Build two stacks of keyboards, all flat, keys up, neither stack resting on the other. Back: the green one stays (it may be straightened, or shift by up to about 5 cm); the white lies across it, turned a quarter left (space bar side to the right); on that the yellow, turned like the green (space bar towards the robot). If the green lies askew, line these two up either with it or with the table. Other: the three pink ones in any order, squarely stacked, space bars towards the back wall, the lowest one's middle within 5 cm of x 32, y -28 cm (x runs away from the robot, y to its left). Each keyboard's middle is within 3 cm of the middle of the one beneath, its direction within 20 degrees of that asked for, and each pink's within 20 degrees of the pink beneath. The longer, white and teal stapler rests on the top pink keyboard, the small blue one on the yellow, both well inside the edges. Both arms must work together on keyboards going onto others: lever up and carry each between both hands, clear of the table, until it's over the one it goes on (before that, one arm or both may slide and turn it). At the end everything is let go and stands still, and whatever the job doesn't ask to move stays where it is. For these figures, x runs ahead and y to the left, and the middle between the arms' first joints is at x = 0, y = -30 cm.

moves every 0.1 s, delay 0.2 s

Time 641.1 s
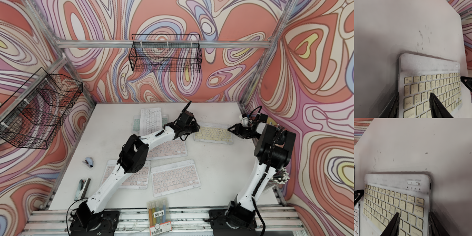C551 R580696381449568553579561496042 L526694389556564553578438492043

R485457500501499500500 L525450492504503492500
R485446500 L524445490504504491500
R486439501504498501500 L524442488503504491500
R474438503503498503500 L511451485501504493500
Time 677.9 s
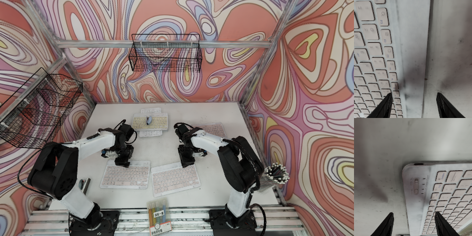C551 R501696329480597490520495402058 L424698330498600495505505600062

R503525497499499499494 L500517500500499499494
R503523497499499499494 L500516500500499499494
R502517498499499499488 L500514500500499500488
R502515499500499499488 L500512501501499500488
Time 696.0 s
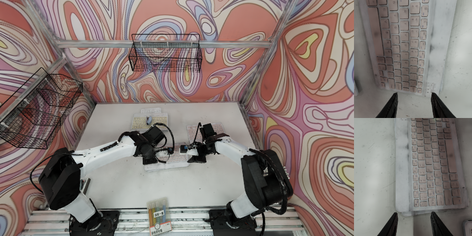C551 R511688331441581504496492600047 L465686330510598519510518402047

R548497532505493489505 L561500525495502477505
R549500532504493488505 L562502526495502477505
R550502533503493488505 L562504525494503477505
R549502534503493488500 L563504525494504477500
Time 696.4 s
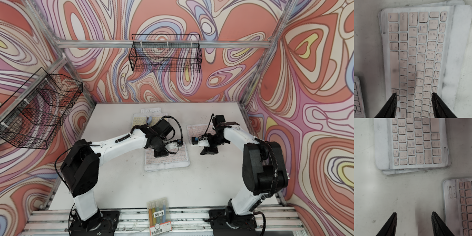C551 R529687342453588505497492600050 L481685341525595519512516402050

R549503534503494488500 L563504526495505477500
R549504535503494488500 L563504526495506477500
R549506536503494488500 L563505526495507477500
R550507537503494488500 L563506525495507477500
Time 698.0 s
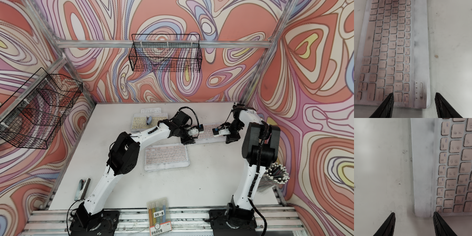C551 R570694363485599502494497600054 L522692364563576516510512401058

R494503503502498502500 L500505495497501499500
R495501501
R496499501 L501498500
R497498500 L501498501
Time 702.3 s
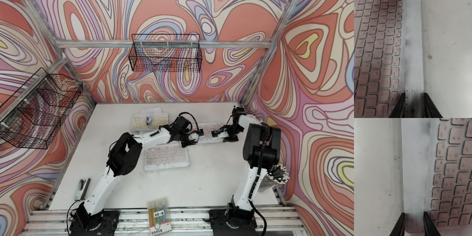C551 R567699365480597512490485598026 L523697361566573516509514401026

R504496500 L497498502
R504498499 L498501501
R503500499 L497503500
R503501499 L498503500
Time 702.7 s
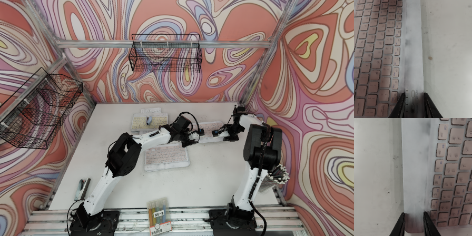C551 R568697365479597515489483598026 L523695361565574519510516402026

R503501499 L498503500
R503501499 L498503500
R502501499 L498503500
R502500499 L498503500
R502500499 L498502500
R502500499 L498502500
R502501499 L498502500
R502501499 L498502500
R502501499 L498502500
L498502500
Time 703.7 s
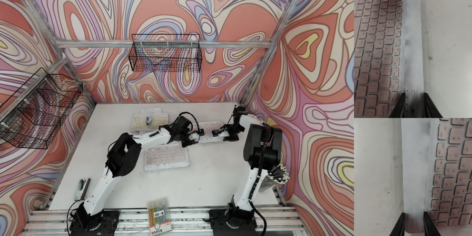C551 R567697365479597515489483598026 L523695361565574519510517402026

L498502500
L498502500
L498502500
L499502500
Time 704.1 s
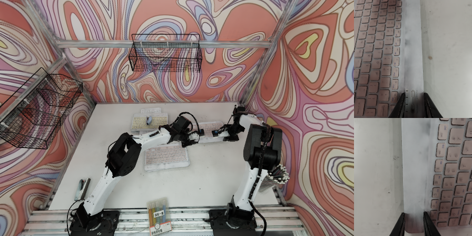C551 R567697365479597514489483598026 L523695361565574519509517402026

R503485504 L501472503500500497500
R503471508499500498500 L505443506501500494500
R492458498498500498500 L492441498498500495500
R481455486497501498500 L479450487495500497500
R464472471497502498500 L462467474494501497500
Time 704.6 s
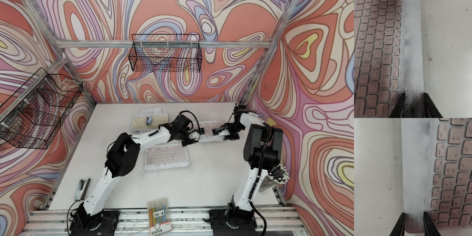C551 R567692366479597513489484598026 L523691361565574519509518402026

R454488465498502498500 L452483468495502497500
R448502461498503499500 L447495465495502497500
R447506466 L447500469497502497500
R448504470 L447501473499501497500
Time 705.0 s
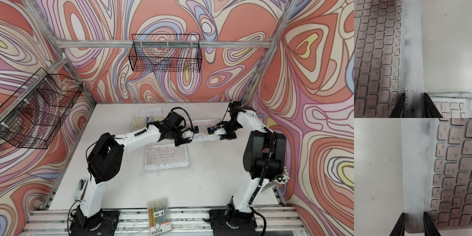C551 R555682356479597511489487599026 L511681353565574517508515402026

R448501472503502499500 L447500474500501497500
R447501470503502500500 L447499474501501497500
R447502469502502500500 L447499473500501497500
R446503468 L447501471
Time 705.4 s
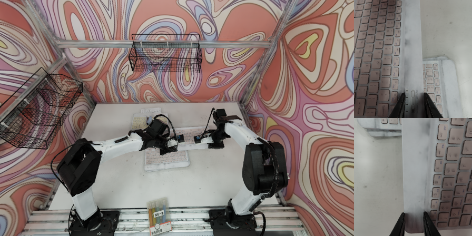C551 R537683344479597510491488599026 L493682341565574515507514401026

R446503466500502501500 L447502470499501498500
R446503464 L447502469
R447503462499503501500 L447503468498502498500
R455515464496503500500 L454509471497502499500
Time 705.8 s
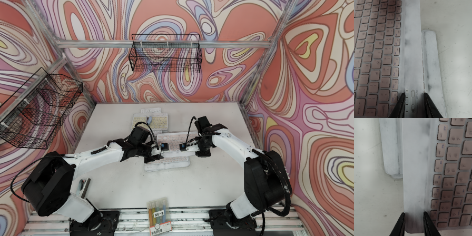C551 R519683334479597512491486599026 L474682331566574516506516402026

R464528467493503498500 L463516475496502499500
R481535477493503498500 L479528483494501500500
R492538485494502497500 L490537489492501501500
R500535491494502497500 L498533495492500500500
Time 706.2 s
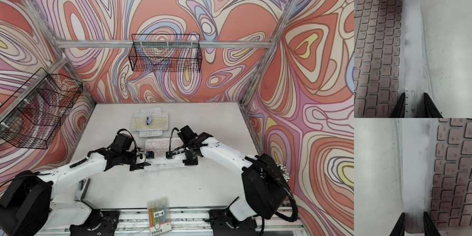C551 R504685325478597513493485599026 L460684323566573516505517402026

R502530494494501497500 L500528497492500500500
R501524495495500498500 L498522497493499500500
R501521495496500498500 L498518496494499500500
R502519494497500499514 L499515496494498499514
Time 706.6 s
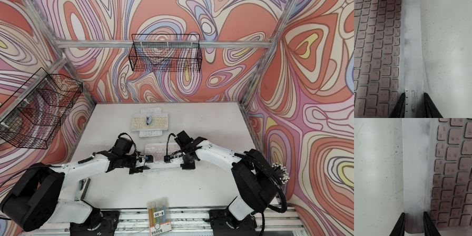C551 R503693323480597510494489599026 L458692321566574513503514401026

R502517494497500499506 L499513495494498499507
R500511494496499499508 L502504496494498498509
R492503493496497502500 L504498496493498497500
R484476498500497506511 L507472501496497495511
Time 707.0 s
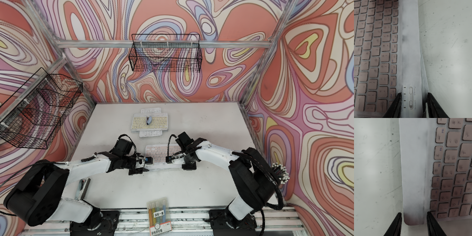C551 R506696324484598510496489599035 L457696321564576512501515401036

R478449505504497510508 L510445508500497493509
R486454505503502510505 L502444501497493493506
R498472499500507508500 L495453493494489492500
R515496494495515506500 L475470478486479495500
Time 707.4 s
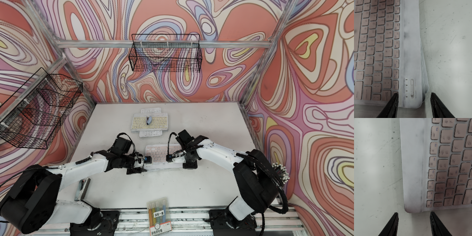C551 R506688325484598513497487599045 L454690322561578515502517402046

R522506495493520505500 L462477472481472496500
R523503500494524507500 L453477471480466496507
R520498506497526509500 L451478472481463496507
R519497508498527510500 L450481473482462496507
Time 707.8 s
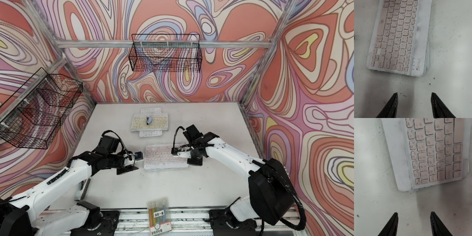C551 R514683326484597516515486598046 L442679320554580526522517404048

R519499507498527510500 L450481475483461496500
R519500508498526510500 L449485476484461496505
R518501508499526510500 L449486477486461496500
R518501510499526510500 L449493478485461496506
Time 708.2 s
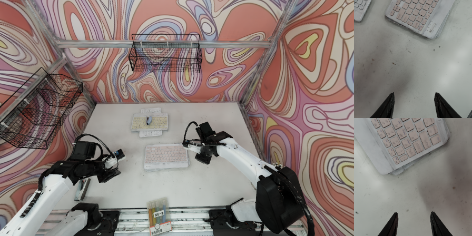C551 R526681329487597521545487589046 L420675313535587535558509419057

R518501511500526510500 L450499478484462495500
R518506512499527510500 L452505479486463495505
R518511512498527509500 L452510480488464496500
R518512514498527509500 L451512484492466499505
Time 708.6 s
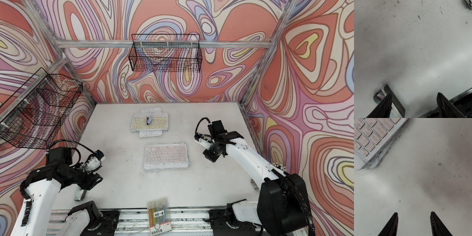C551 R537680331490597524570489571046 L398676304515594531587503451063

R518511517499527509500 L450515487494466500500
R514512517500523509500 L459518495497472500500
R508512516501519508500 L465518504501477501500
R498509514502510508500 L478520513506485501500
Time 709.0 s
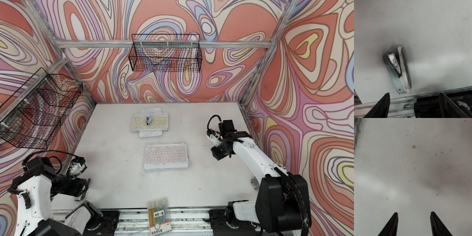C551 R549681333495597523589493546046 L381682293503599517599500485068

R490508513503504507500 L487521518509490501500
R487507511503500506500 L492514521510492500500
R485507510502499506500 L494504523511493499500
R485507510502498506500 L494497524511493499500
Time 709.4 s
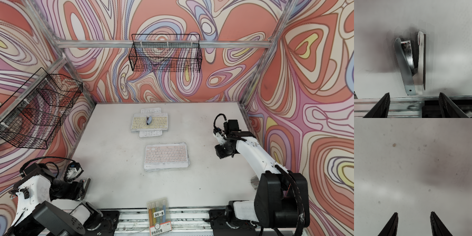C551 R553682334498597524594494533046 L375690290499599510600502495068

R485507509502498506500 L496496523511493498500
R487506508502498506500 L498496521510493497500
R488504506502498505500 L499496521510493497500
R491501505502498503500 L501496519510494497500
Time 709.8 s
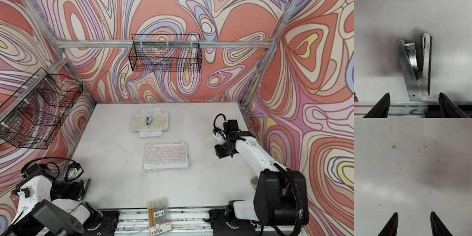C551 R552684335496597524595496532046 L373692290497599511600504496068

R495500502 L502495517509496497500
L502496514507498497500
L502496510505499498500
L501497506503500498500
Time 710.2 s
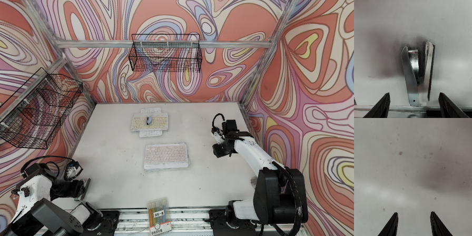C551 R550684337492596526594499533046 L373692293497599515600502501068

L501499502
hold
hold
L501500498
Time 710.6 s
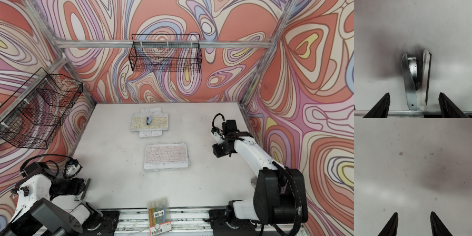C551 R549684337492596526594499533046 L373691296499598520600501502068

hold
L501506501499499501500
L501511503499496501500
L502518502499496501500
L501524498498496500500
L500524496498497500500
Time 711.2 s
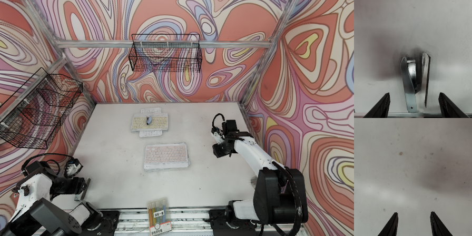C551 R549684337492596526594499533046 L374691297499598520600501502068

L498522497498498501500
L497518498499498502494
L498516498499498502494
L498510497499498502488
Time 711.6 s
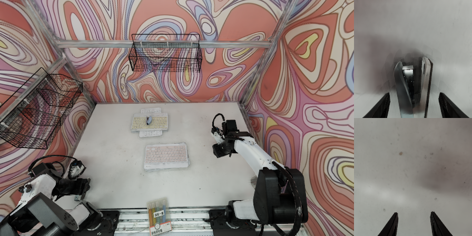C551 R550684337492596526594499533046 L374698297500598519600499504067

L499505497498499502488
L500502496498499501488
L501501495498499501488
L500502495498498501488
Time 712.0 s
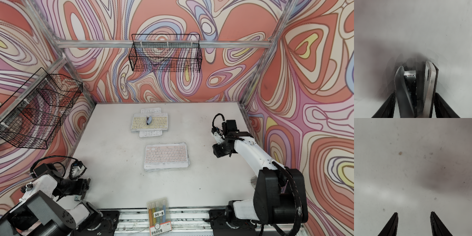C551 R550684337492596526594498533046 L374699297499598520600500504052

L500504495498498501488
L499502495498499501488
L500501495498499501488
L501488495498499501494
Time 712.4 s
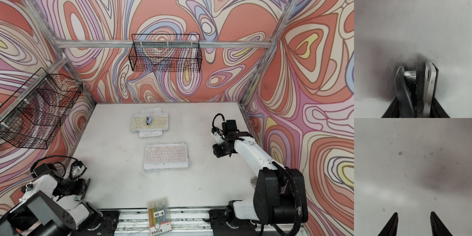C551 R550684337493596526594498533046 L374699297499598520600500504038

L501475496498499501488
L499476496498499501494
L500485495498499501494
L505498491496499499488
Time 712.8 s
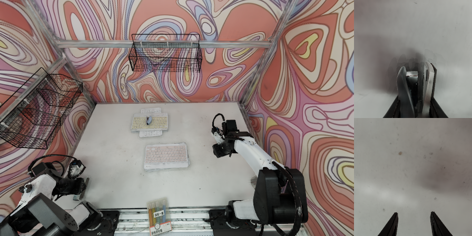C551 R550684337493596526594498533046 L373695298498598522600501504034

L506502491496499499494
L503501493497499500494
L501501494497499500494
L501501495498499500504
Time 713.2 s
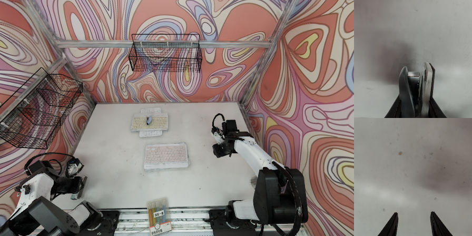C551 R550684337493596526594498533046 L373693298498598521600501504033

L501502496
L500501498
L501501498
L501502499
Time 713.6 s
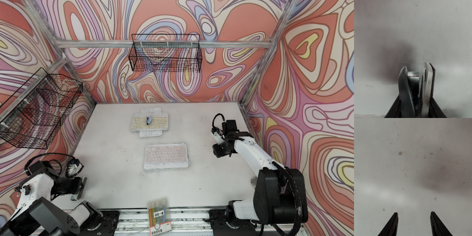C551 R550684337493596526594498533046 L373693297498598519600501505033

L501502499
hold
hold
hold
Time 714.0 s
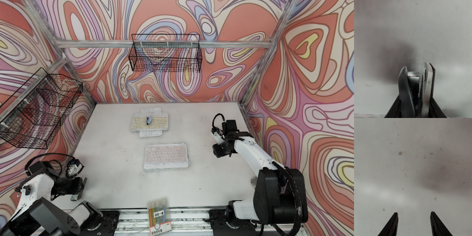C551 R550684337493596526594498533046 L374693297498598519600501505033

hold
L510494507502504502500
L520489514504508504500
L539486522504515503500
L552487525503518500500
L560491526499519497500
